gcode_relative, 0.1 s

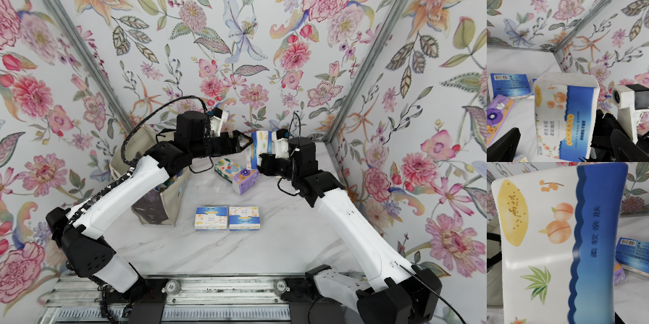R 356 -127 304, 70 56 -45, 34 -81 -47, 55. L 376 -53 366, 49 -79 -36, -45 -59 67, 94. Camera -59 -61 793, 64 0 -77, 0 -100 0

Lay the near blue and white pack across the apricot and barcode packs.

T1 G91 G1 X0.0 Y0.0 Z0.0 A0.0 B0.0 C0.0 S48.0
T2 G91 G1 X4.1 Y-6.4 Z-2.8 A0.3 B-0.3 C0.0 S94.7
